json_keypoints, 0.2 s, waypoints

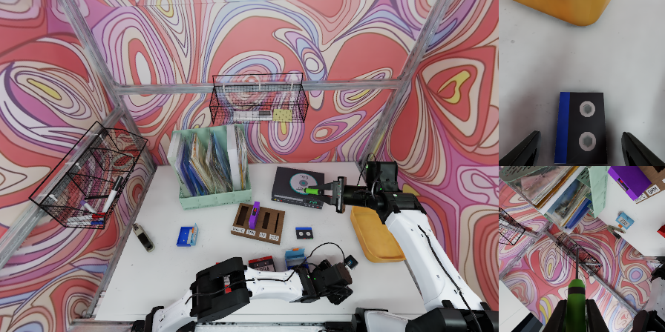R 316 -171 317, 38 87 -31, -74 8 -67, 15. L 155 -273 31, 33 -63 -70, -88 -48 2, 73. Camera -89 3 843, 70 3 -71, 1 -100 -3
{"right": {"points": [270.3, -275.2, 354.0, 328.8, -172.0, 328.5, 302.6, -169.0, 305.0]}, "left": {"points": [114.9, -197.1, 115.3, 113.8, -295.2, 31.9, 195.7, -250.5, 30.5]}}

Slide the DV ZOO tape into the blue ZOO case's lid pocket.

{"right": {"points": [269.7, -275.5, 354.8, 322.8, -172.0, 323.5, 308.0, -170.4, 310.2]}, "left": {"points": [116.7, -198.6, 105.9, 115.3, -294.5, 19.9, 197.8, -249.8, 19.8]}}
